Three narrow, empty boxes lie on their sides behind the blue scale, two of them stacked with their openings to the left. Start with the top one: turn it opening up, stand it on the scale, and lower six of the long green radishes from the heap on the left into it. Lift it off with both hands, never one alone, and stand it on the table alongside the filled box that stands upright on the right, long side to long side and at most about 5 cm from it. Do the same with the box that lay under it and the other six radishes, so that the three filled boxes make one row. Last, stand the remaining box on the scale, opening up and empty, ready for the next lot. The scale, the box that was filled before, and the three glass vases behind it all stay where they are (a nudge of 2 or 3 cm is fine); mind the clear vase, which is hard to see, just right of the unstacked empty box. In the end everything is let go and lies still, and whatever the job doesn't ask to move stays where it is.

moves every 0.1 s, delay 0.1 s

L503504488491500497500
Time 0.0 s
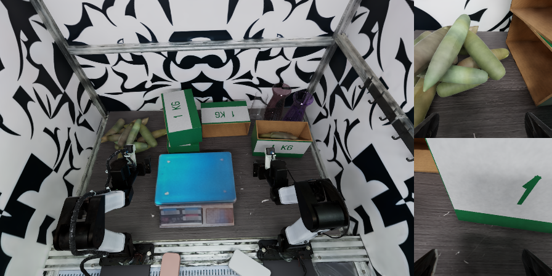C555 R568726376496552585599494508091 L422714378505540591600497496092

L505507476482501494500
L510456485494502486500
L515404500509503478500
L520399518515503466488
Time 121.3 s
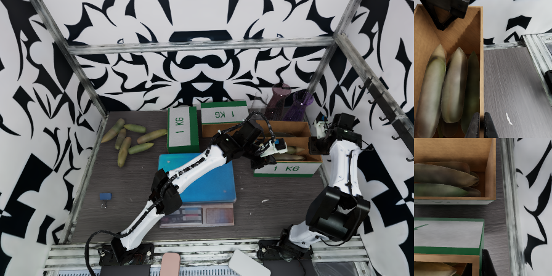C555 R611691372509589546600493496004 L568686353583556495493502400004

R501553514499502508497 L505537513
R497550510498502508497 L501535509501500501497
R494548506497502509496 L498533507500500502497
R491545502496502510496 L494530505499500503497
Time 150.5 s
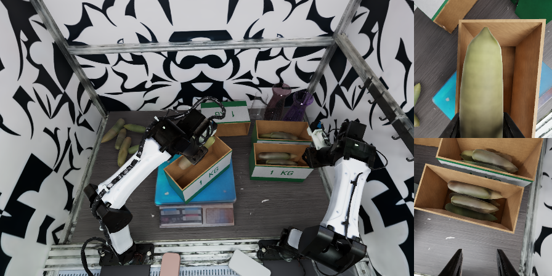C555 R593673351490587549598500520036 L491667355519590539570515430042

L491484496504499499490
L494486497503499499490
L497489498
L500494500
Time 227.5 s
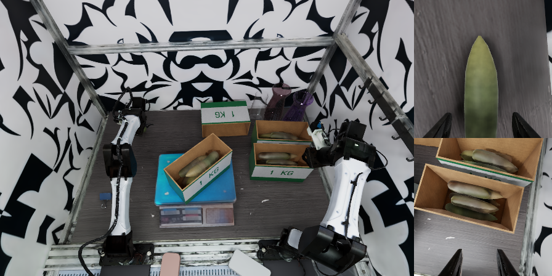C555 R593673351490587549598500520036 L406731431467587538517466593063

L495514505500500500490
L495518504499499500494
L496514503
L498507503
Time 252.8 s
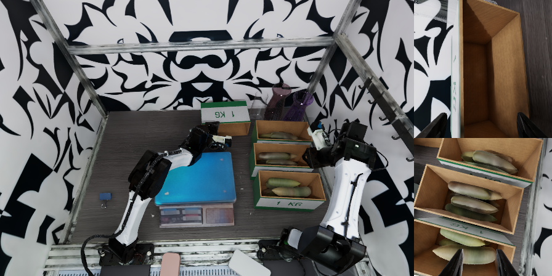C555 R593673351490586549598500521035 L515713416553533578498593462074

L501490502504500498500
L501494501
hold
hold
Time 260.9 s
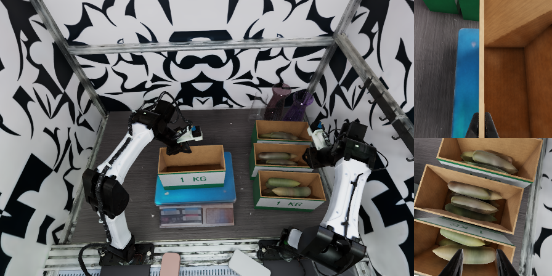C555 R593673351490586549598500521035 L484683365558582501505499400004

L500498503
L500498503
L500498503
L500499503
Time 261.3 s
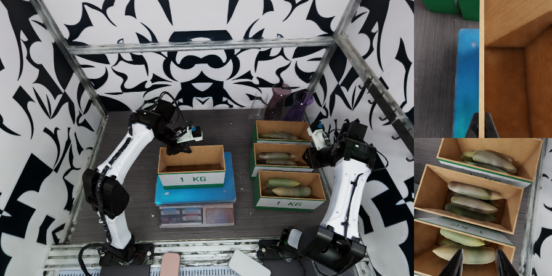C555 R593673351490586549598500521035 L484683365558582502504500400004

L499499503
L499499503
L499499503
L499500502
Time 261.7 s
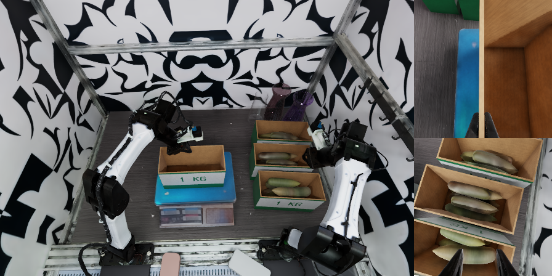C555 R593673351490586549598500521035 L484683366557582503503501400004

hold
hold
hold
L501500500500500499533
L501500500500500499533
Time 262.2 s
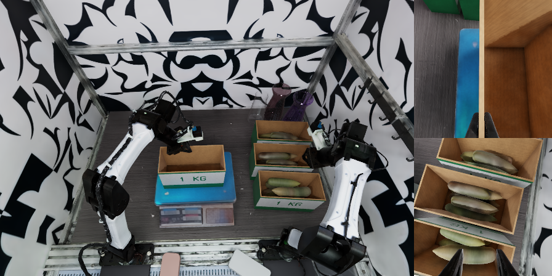C555 R593673351490586549598500521035 L484683366557582503504501400009

L501500500499500499523
L502500498
L502500497
L502499497
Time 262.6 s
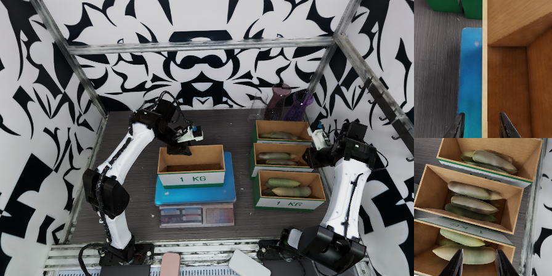C555 R593673351490586549598500521035 L484683367556583504504502400036

L501499497
L501499497
L500488492498501498500
L498478487497501498500
L499457494502499495500
L500442502507497492500
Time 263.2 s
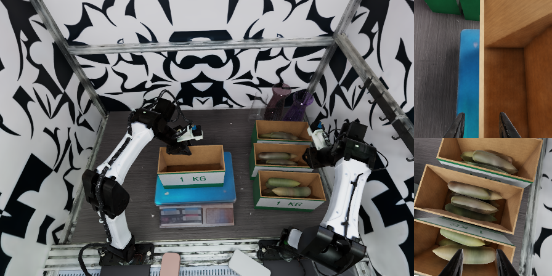C555 R593673351490586549598500521035 L484680366557582504504502400036

L476450496505489493500
L450467486500481496500
L425486474494475498500
L416490469494472499500
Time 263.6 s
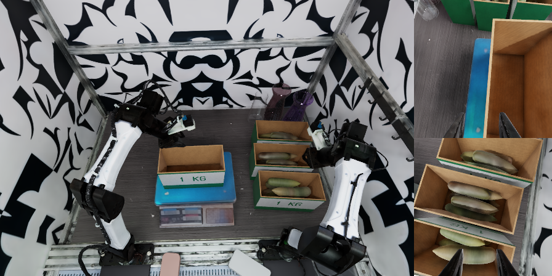C555 R593673351490586549598500521035 L479667367561578514513507401036

L425492472496474499500
L435496476496477499500
L456500483497484499500
L469502487497488499500
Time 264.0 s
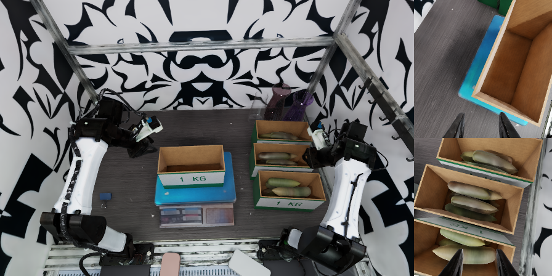C555 R593673351490586549598500521035 L450664359554578530545503411036

L486502490498494499500
L495500492
L499499492
L499499493
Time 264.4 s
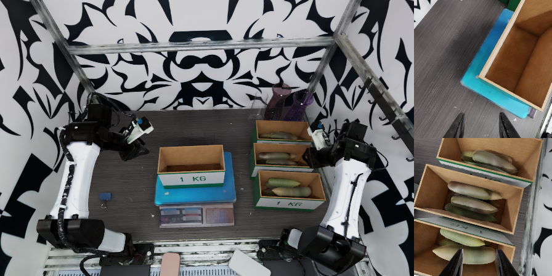C555 R593673351490586549598500521035 L445664358552579532551501414036

L499499493
L500499493
L500499494
L500499496
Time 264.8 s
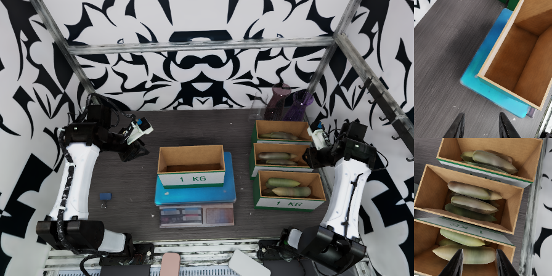C555 R593673351490586549598500521035 L445664357552579532551501414036

hold
hold
hold
hold
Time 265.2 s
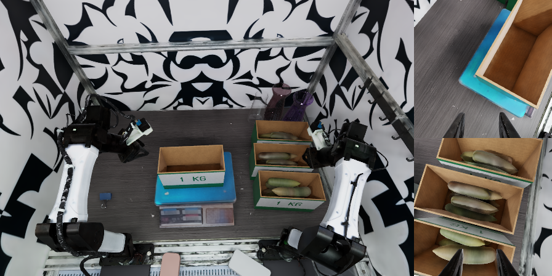C555 R593673351490586549598500521035 L445664356553579532552501414036

hold
hold
hold
hold
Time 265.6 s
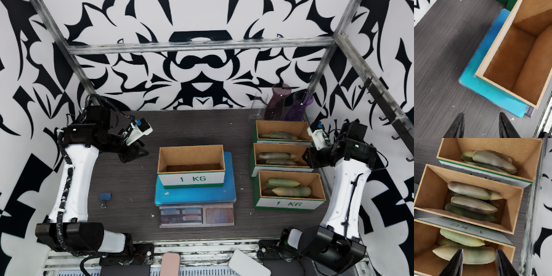C555 R593673351490586549598500521035 L445664356553579532552501414036

hold
hold
hold
hold
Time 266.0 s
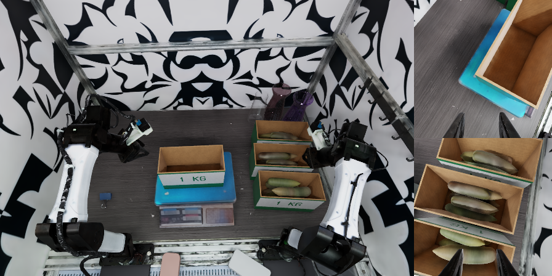C555 R593673351490586549598500521035 L445664356553579532552501414036

hold
hold
hold
hold
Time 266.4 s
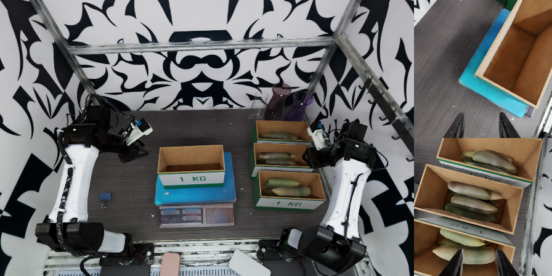C555 R593673351490586549598500521035 L445664356553579532552501414036

done
